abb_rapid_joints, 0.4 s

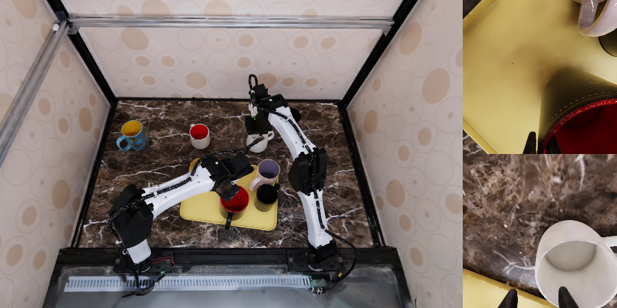R joints 22 138 136 -72 -5 14, 484 -93 123, 21 19 -96, 16 -97 -16, 36. L joints -54 102 81 -59 -6 -8, 231 18 119, 18 -9 -98, -70 -71 -7, 8. Camera -105 20 997, 48 -2 -87, -1 -100 2
T_ROB_R: MoveAbsJ [22.0,138.1,136.1,-72.4,-5.2,14.2], vmax, fine, tool0;
T_ROB_R: g_MoveTo 36.1;
T_ROB_L: MoveAbsJ [-53.7,102.0,81.4,-59.3,-5.6,-8.2], vmax, fine, tool0;
T_ROB_L: g_MoveTo 7.5;

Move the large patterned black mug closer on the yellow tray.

T_ROB_R: MoveAbsJ [22.0,138.1,136.1,-72.4,-5.3,14.1], vmax, fine, tool0;
T_ROB_R: g_MoveTo 36.6;
T_ROB_L: MoveAbsJ [-54.1,101.6,82.7,-57.9,-4.8,-8.2], vmax, fine, tool0;
T_ROB_L: g_MoveTo 0.0;
